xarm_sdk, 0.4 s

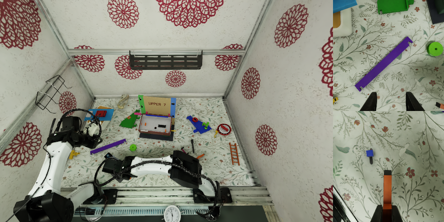R 118 189 73, 29 38 -88, 80 -60 0, 9. L 248 319 181, 46 -17 -87, -35 -94 0, 34. Camera -130 -64 879, 64 0 -77, -1 -100 0
right.set_servo_cartesian([118.3, 188.5, 73.0, -180.0, -28.6, 53.3])
right.set_gripper_position(81)
left.set_servo_cartesian([247.6, 319.0, 180.7, -179.9, -29.5, -20.3])
left.set_gripper_position(310)

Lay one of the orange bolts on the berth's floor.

right.set_servo_cartesian([146.6, 169.5, 96.6, -181.5, -28.7, 57.5])
right.set_gripper_position(0)
left.set_servo_cartesian([247.6, 319.0, 180.7, -179.8, -29.4, -20.3])
left.set_gripper_position(311)
